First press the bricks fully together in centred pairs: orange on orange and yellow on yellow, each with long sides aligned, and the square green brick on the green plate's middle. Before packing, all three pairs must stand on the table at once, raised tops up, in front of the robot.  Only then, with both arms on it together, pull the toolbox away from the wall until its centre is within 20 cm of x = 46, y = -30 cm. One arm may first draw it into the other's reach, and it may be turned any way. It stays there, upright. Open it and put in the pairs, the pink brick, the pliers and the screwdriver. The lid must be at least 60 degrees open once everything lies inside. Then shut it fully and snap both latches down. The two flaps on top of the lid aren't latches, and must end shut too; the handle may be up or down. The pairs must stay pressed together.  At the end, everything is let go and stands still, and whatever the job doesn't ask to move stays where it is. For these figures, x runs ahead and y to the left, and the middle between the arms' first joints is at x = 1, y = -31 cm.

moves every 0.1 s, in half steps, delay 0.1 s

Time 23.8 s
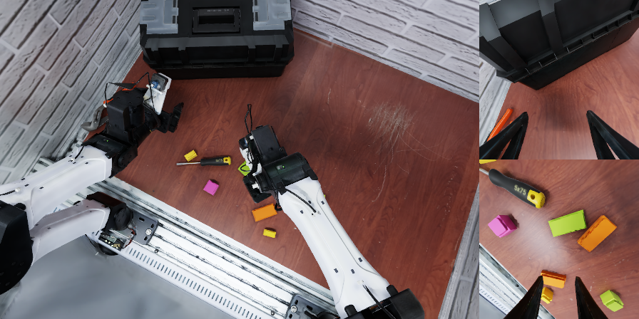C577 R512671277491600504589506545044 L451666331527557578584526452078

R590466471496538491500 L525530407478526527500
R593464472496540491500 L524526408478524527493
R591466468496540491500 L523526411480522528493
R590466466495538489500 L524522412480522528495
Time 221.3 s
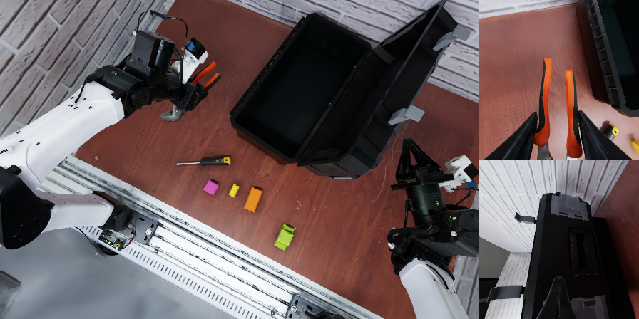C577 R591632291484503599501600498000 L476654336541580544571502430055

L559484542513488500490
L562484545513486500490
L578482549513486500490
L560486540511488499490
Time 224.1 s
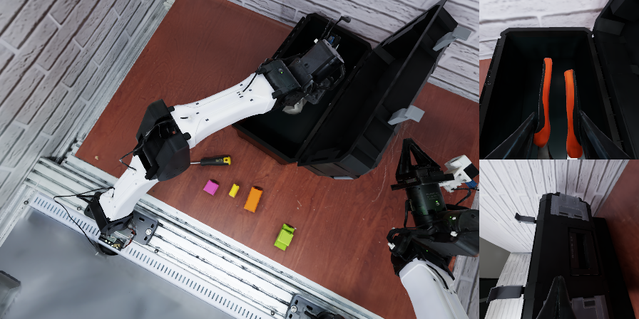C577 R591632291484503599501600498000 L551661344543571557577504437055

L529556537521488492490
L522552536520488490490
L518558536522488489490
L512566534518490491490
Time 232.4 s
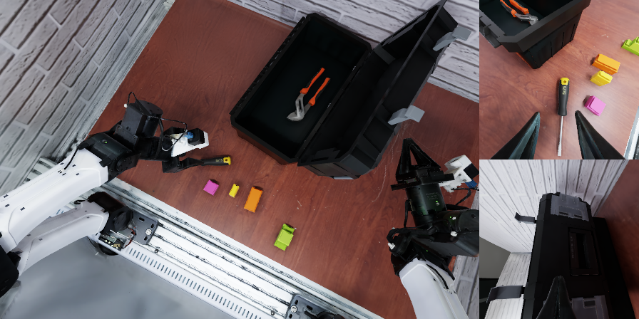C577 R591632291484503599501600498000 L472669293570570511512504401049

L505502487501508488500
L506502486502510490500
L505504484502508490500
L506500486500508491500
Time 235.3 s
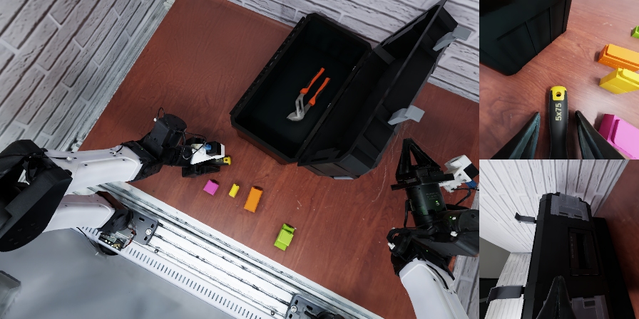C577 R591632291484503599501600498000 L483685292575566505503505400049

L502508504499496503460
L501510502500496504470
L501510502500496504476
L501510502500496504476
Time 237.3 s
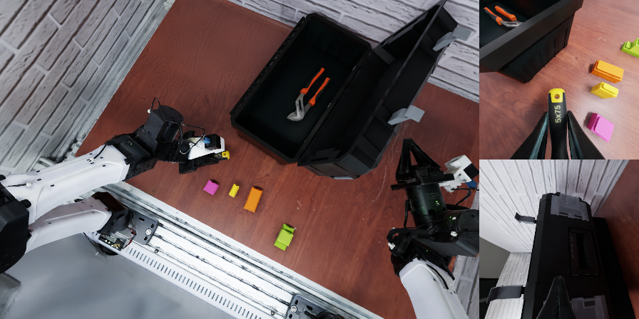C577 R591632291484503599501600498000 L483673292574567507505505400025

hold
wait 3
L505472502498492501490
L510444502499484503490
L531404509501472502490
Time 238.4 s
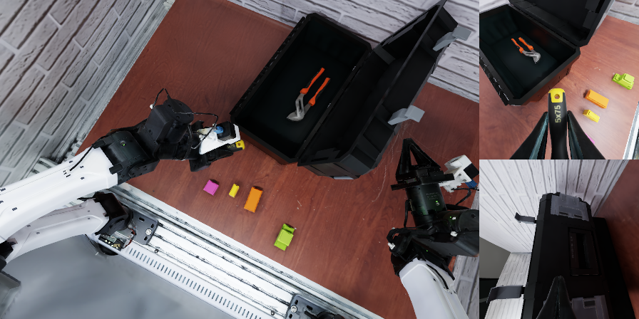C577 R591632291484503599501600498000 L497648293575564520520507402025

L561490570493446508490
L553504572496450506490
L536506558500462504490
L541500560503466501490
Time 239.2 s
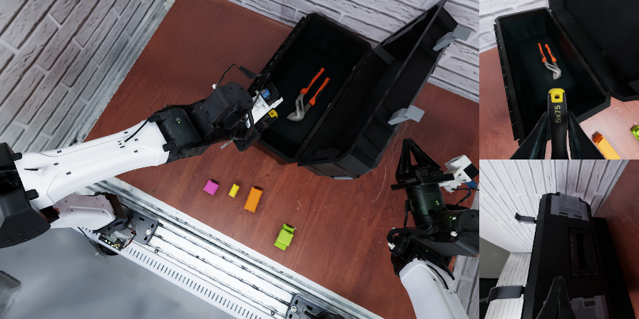C577 R591632291484503599501600498000 L516647310561568540551504414025

L549502567507472496490
L563504578507470496490
L547506564505476497490
L544508565505476497490
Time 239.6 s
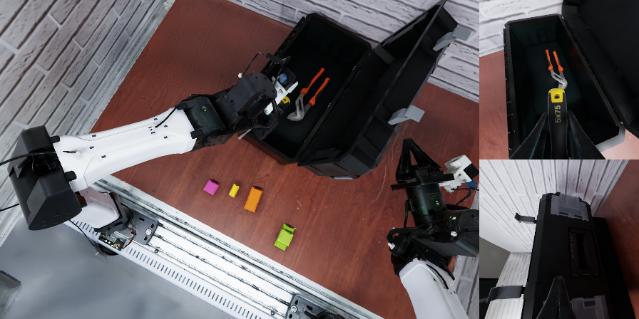C577 R591632291484503599501600498000 L525648319557567547560504420025

L542508571505474497490
L552510583506470499490
L534516568504476503490
L526522570502474504490
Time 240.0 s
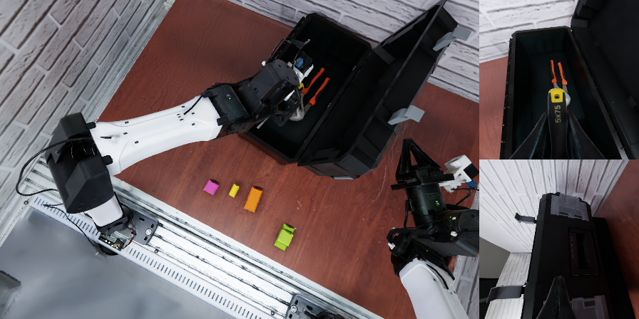C577 R591632291484503599501600498000 L534647328555565553567504426025

L522524576503474505490
L532524591504472503490
L516526577503474505490
L505534582501472506490
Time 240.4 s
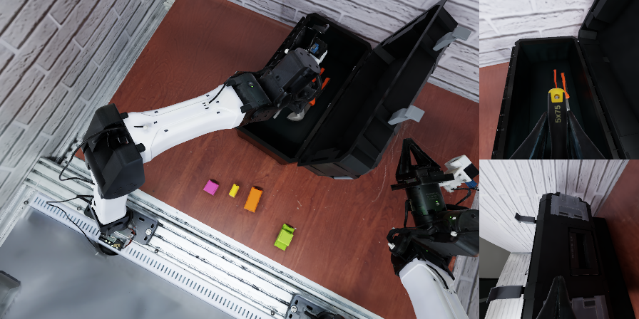C577 R591632291484503599501600498000 L542648336551564558573503432025

L503538588502472508490
L512538601503470505490
L501542582502474508490
L491564572500476509490
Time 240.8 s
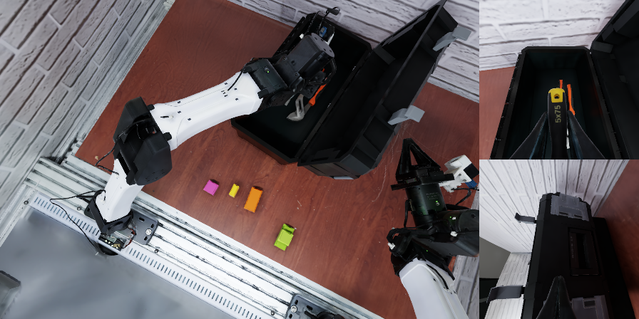C577 R591632291484503599501600498000 L546649348545563563580503440025

L488582562498478510490
L495596567500478509490
L490582556500482509490
L485588546500490509490
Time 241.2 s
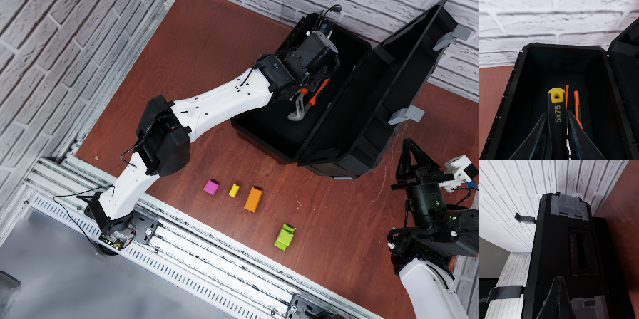C577 R591632291484503599501600498000 L548659354540564565583504445025

L482586536499496507490
L486586534502500504490
L488594530500502504490
L490596525499506507490
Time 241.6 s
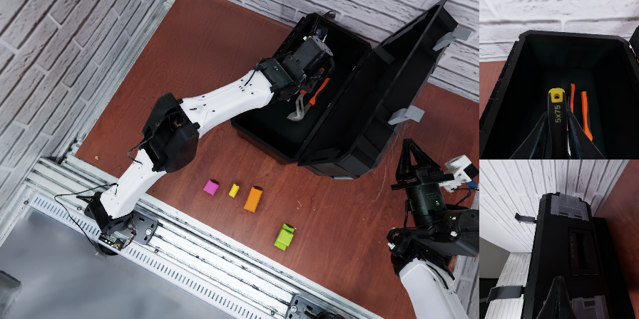C577 R591632291484503599501600498000 L547667357539566564584504445025

L494584523501508506490
L493570521502508504490
L493562521502506504490
L492556520502504504490
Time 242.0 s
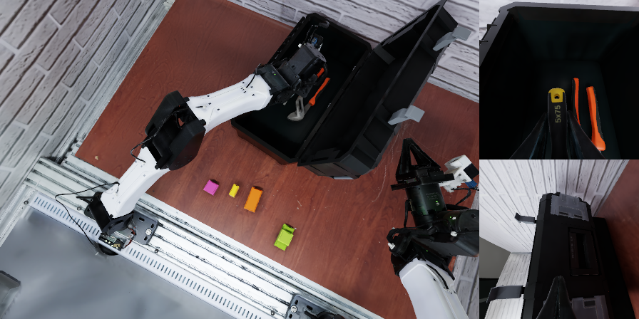C577 R591632291484503599501600498000 L547674357541567562581504442025

L489556519
L488556517503502505490
L487558518503502505490
L487562518501500506490
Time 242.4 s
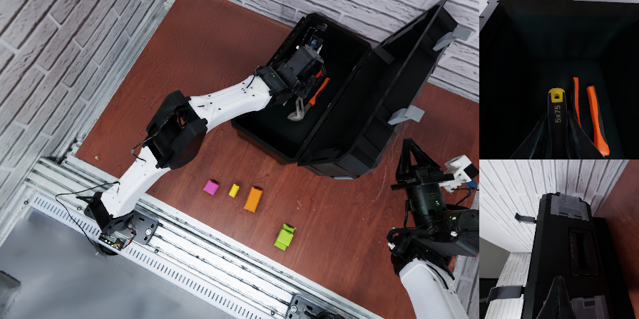C577 R591632291484503599501600498000 L548676357543566561580503440025

L485558519501500506490
L484552517501498506490
L484544517503498505490
L484538517503498505490
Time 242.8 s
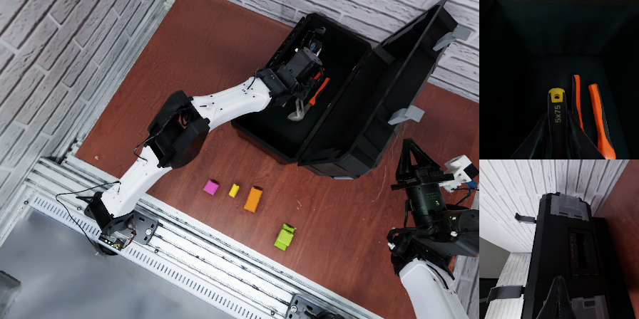C577 R591632291484503599501600498000 L548679357543567561580503440025

L484540517503498505490
L484538517501498506490
L483536515501498506490
L486528512
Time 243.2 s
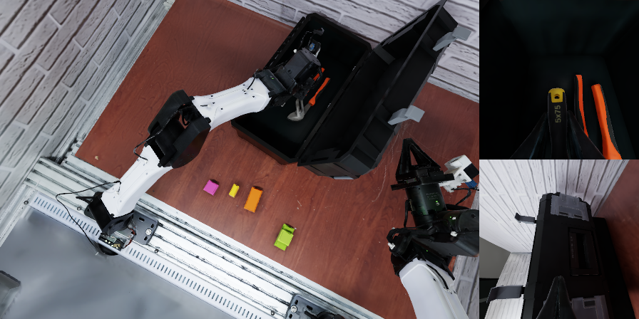C577 R591632291484503599501600498000 L547682359542567561580505440025

L494512505
hold
hold
hold
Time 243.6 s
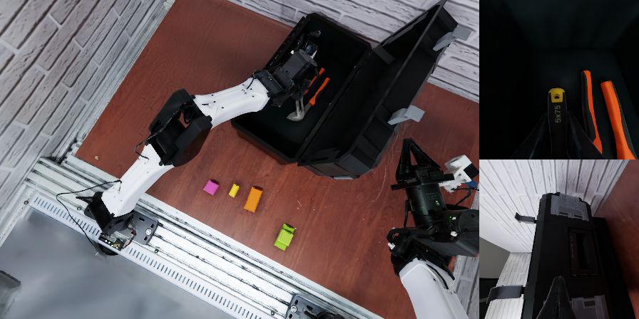C577 R591632291484503599501600498000 L546684359541567561580506440025

hold
L500500500500498500514
L500498500500498500513
L500498500500500500512
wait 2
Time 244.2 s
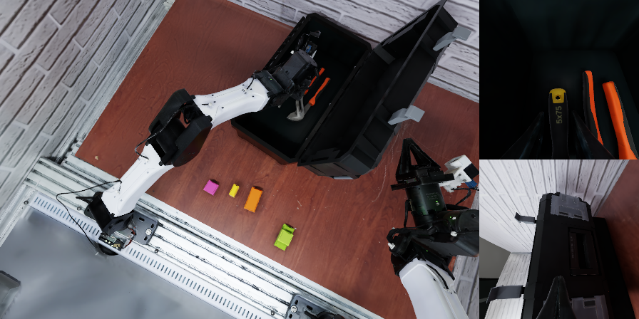C577 R591632291484503599501600498000 L546684360541567562580506440037

hold
L499472494498498501500
L497444490496498502500
L494402479495496503500
L494360470494496501500
L489336447494494501500
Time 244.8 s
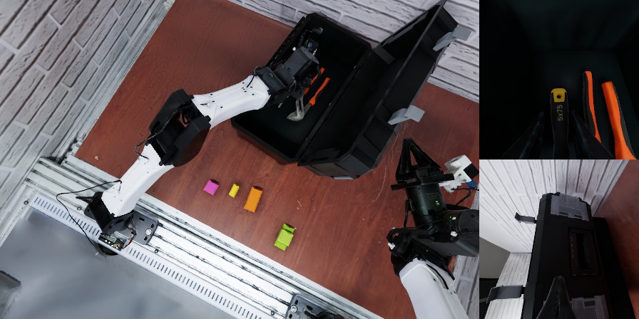C577 R591632291484503599501600498000 L544680359538571560581507441037

L492354453
L491354433
L484390419497498499500
L476416407495496503500
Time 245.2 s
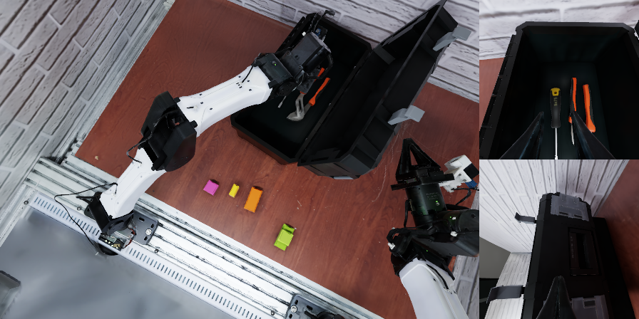C577 R591632291484503599501600498000 L545662353538570560581506442037

L471430401493496504500
L477446427495496503500
L471456427494496501500
L465462424495494503500
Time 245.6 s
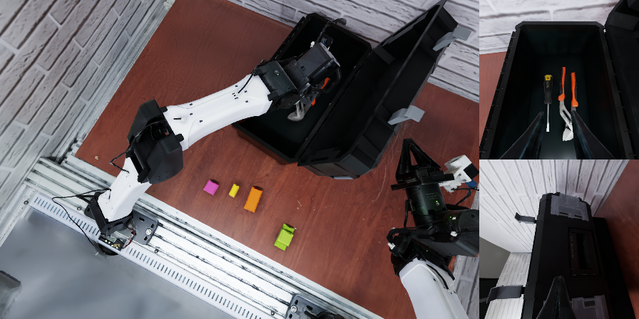C577 R591632291484503599501600498000 L544656340537573558581506441037

L456464410493494504500
L470456430497494499500
L466454427496496497500
L457460427495494498500
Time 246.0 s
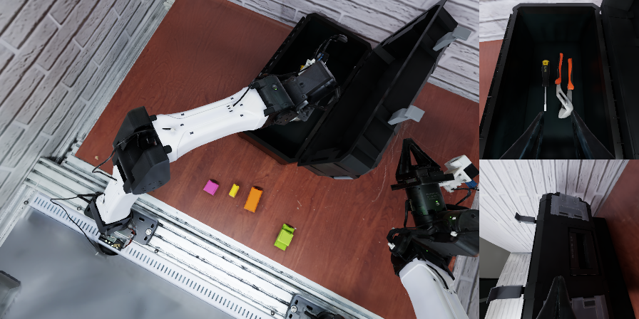C577 R591632291484503599501600498000 L540656329534576556581507442037

L444468418494494501500
L458466438496494500500
L455468435496494500500
L444472436496494500500
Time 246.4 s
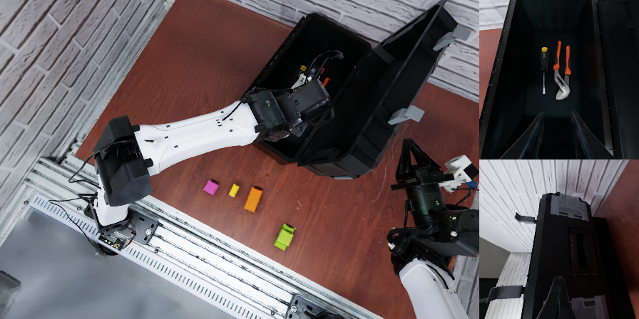C577 R591632291484503599501600498000 L535655320532578554582506443037

L427480425493494504500
L444474441496496500500
L446472444496494500500
L437478444494494501500
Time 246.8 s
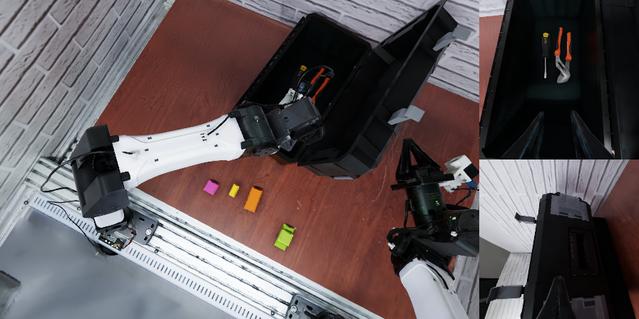C577 R591632291484503599501600498000 L527655311530580552582506443037

L421486434493494504500
L435484445495496503500
L434484448495496503507
L430490448495494503507
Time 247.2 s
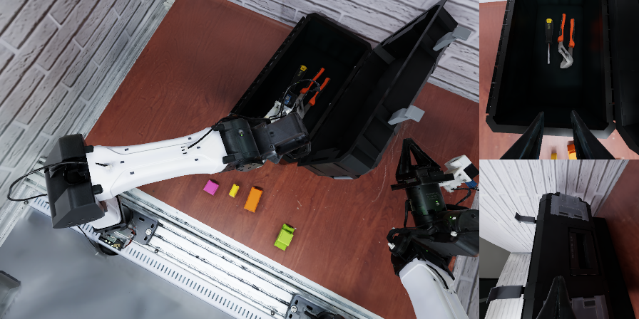C577 R591632291484503599501600498000 L519655303528582550583505444040

L413498438492494506500
L431492451494496505500
L432492453495496503500
L427498451495494503500
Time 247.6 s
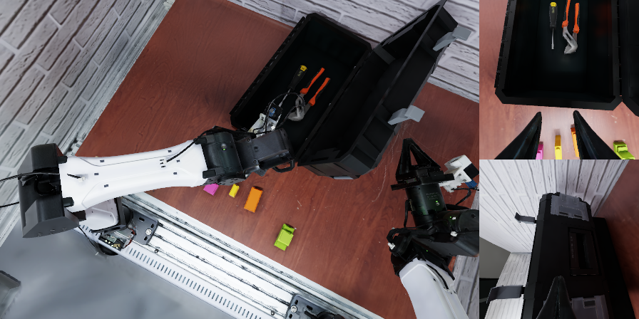C577 R591632291484503599501600498000 L510656296526584547583505445043

L410508440494494505500
L432498453495496503500
L431500456495496503506
L424504455496494504506
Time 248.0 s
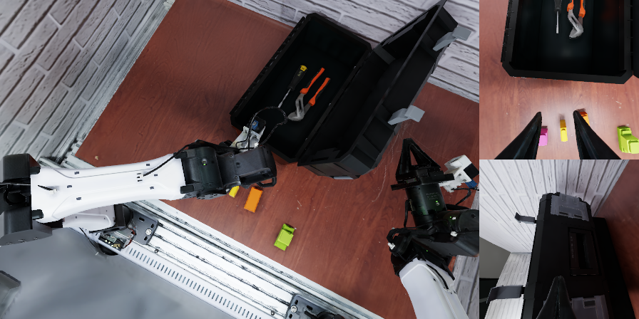C577 R591632291484503599501600498000 L501657289525586545584505445046

L409512442495496507500
L427506456496496504500
L429508459497494504500
L427514460499494503500
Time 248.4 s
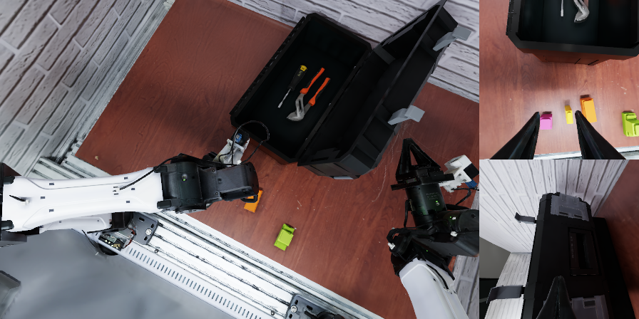C577 R591632291484503599501600498000 L493659282524587543584504446049

L421522452498496505500
L427516460500496504500
L443518475500494504500
L452522484502494504500
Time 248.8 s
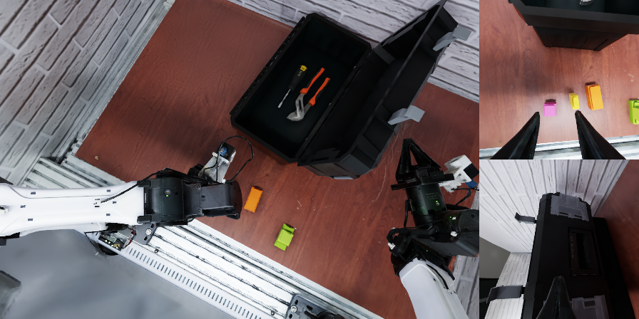C577 R591632291484503599501600498000 L485663275524588542583503445049

L456526488502494504500
L464520491
L474512493
L477508494
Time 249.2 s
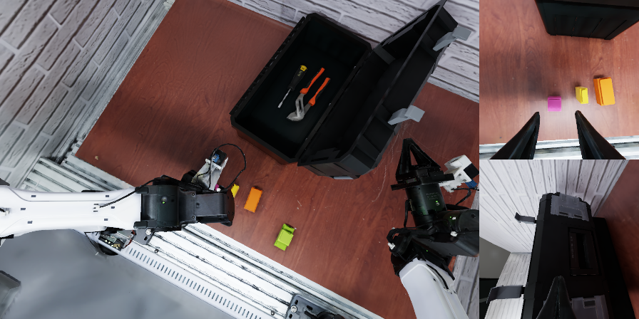C577 R591632291484503599501600498000 L481667273521588542584505446049

L477508494
L475510495
L477508494
L479504497
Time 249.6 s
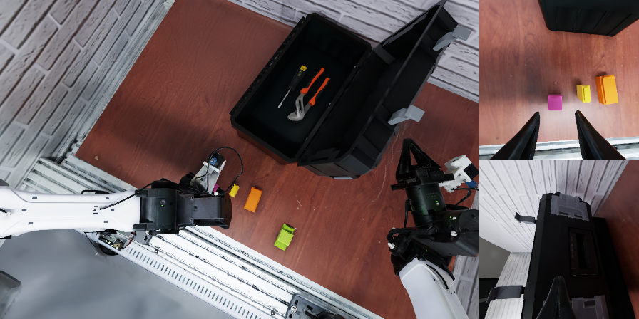C577 R591632291484503599501600498000 L480670272522588542584505446049

L481500498
L482496500
L482496500
L482496500
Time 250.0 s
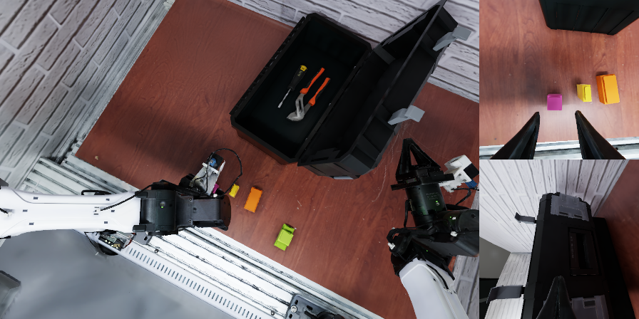C577 R591632291484503599501600498000 L480670272522588542584504447049

L480498501
L483498502
L485500501
L489502501
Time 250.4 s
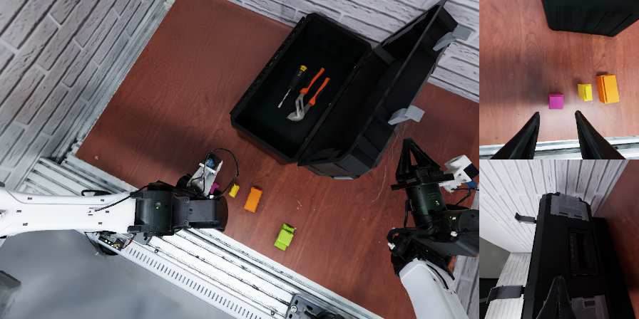C577 R591632291484503599501600498000 L478669272523587543585504447049

L493502499
L496502500
hold
hold
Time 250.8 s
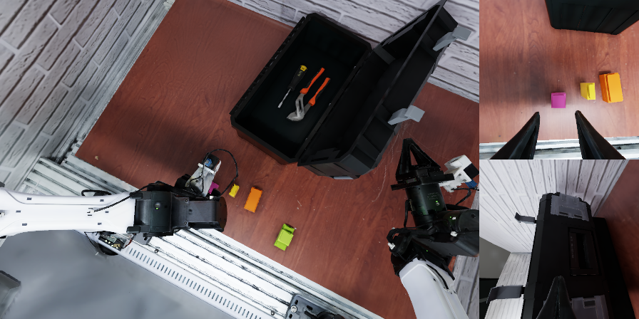C577 R591632291484503599501600498000 L477670272521588543585505447049

hold
L503530505498502501496
L505560511
L508568512498504501500
L520564513
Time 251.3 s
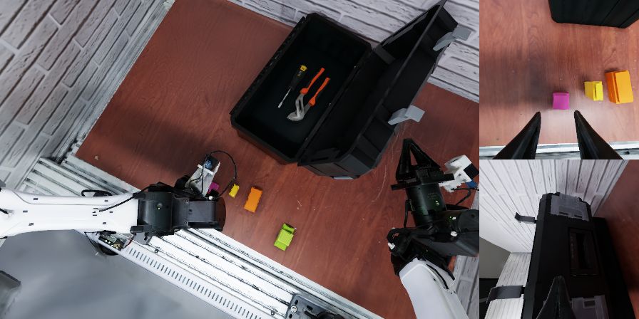C577 R591632291484503599501600498000 L475677273518588544584509447046

L530552512498504492500
L533544508497504490500
L525542505496504493500
L514534502496504497500
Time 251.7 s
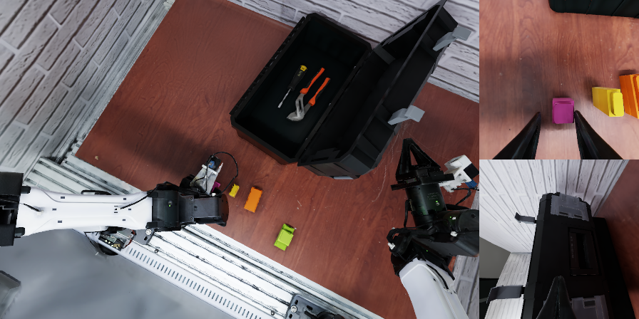C577 R591632291484503599501600498000 L479682274523586545585505447045

L500528500495504503500
L506514499496504500460
L513504500496502497460
L512504501496502497475
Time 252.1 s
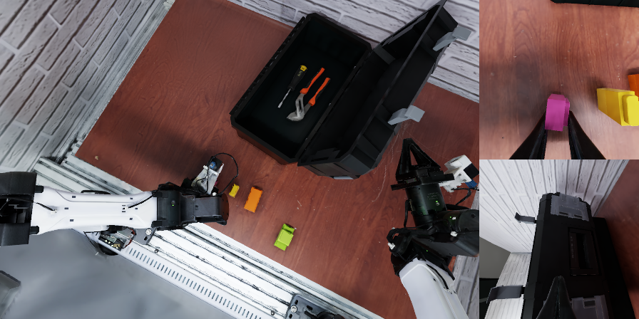C577 R591632291484503599501600498000 L477685274521587544584507446024

L511504499495502498477
L509504500496502500477
L506504499497502499477
L505490497
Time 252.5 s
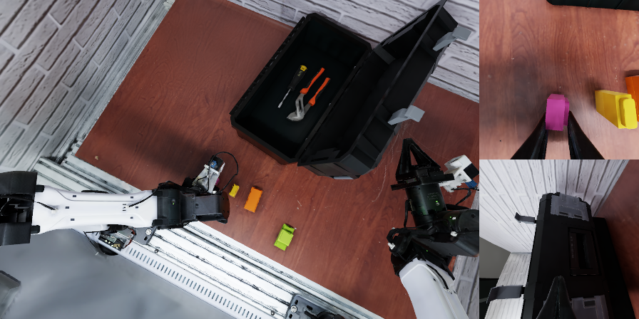C577 R591632291484503599501600498000 L478685275522587544584506446024

L503476496
L501452497
L501430497
L502424499
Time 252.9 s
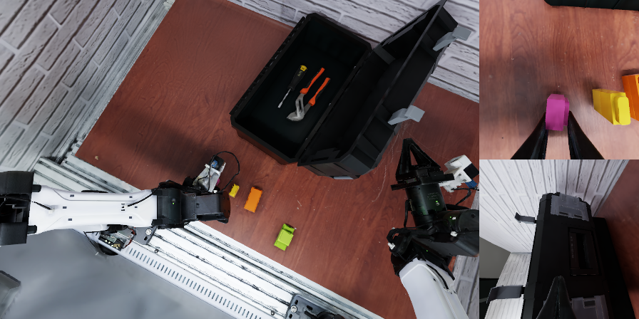C577 R591632291484503599501600498000 L479681274523588542583505445024

L496434500
L488462499
L486480498499500507490
L488486499
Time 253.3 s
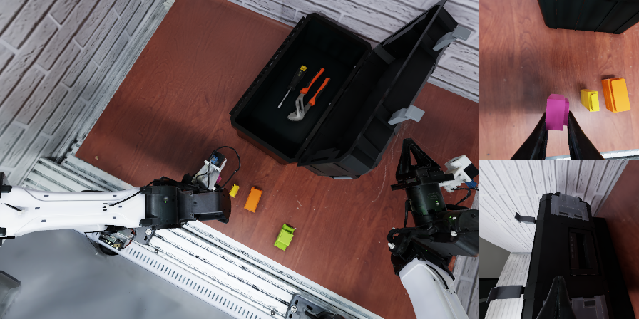C577 R591632291484503599501600498000 L479675275522588542583505445024

L496486500
L500484500
L503484501
L503486501
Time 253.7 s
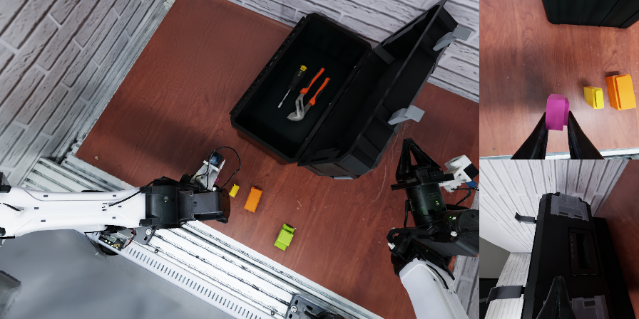C577 R591632291484503599501600498000 L479674274521588542583506445024

L501490502
L500494500
hold
hold
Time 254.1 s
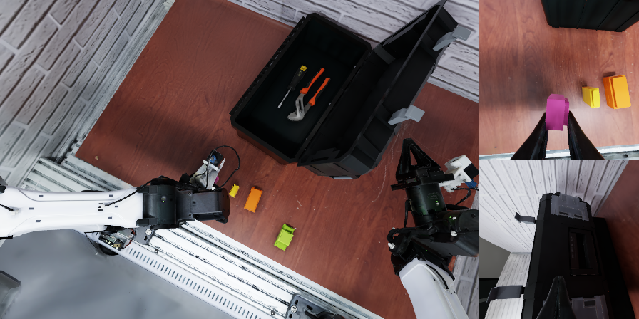C577 R591632291484503599501600498000 L479673274522588542583506445024

hold
L501512502
L501526502
L501548502
L498568501
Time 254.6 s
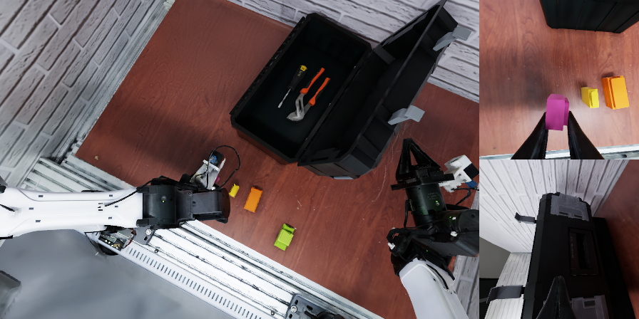C577 R591632291484503599501600498000 L479674274523588542583504445024

L496572502
L501562502
L505538502
L504524503
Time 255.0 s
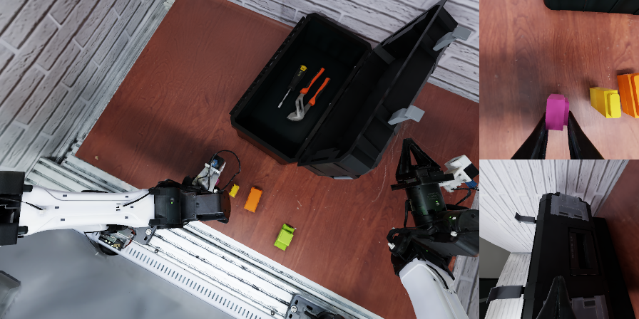C577 R591632291484503599501600498000 L479683274521588542583506445024

L501516502501500497522
L495516503502500499522
L492518502501500502519
L489518501
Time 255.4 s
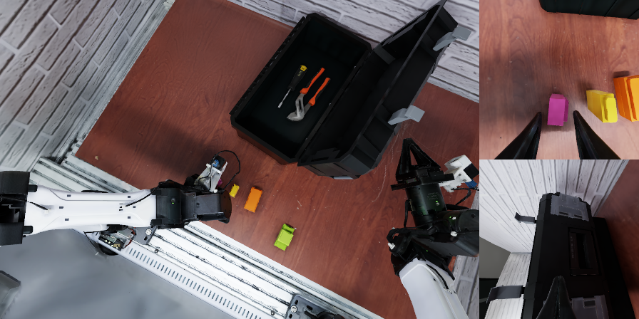C577 R591632291484503599501600498000 L480683274524588542583504445044

L492514502
L495510503
L494476496
L491446491
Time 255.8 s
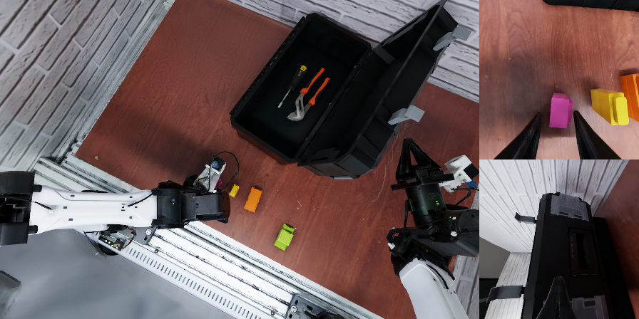C577 R591632291484503599501600498000 L479685274523588542583505445044

L490418485
L492398484
L488428486
L480464492501496506500
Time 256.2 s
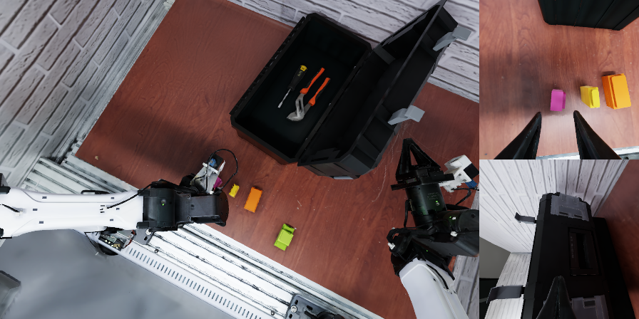C577 R591632291484503599501600498000 L480672273526587542583502444044

L478490495500496509500
L487494495501498506500
L494490496
L498490496
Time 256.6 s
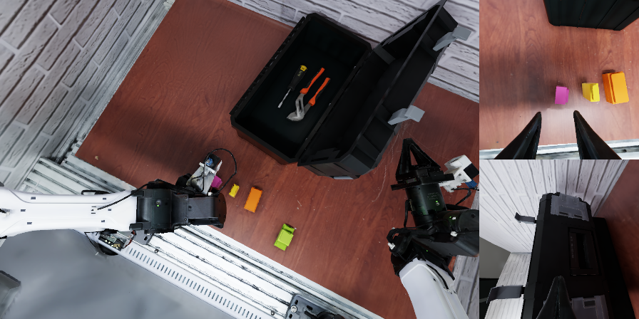C577 R591632291484503599501600498000 L477672273522588542583506445044

L501488497
L504490498
L504492498
L502496499
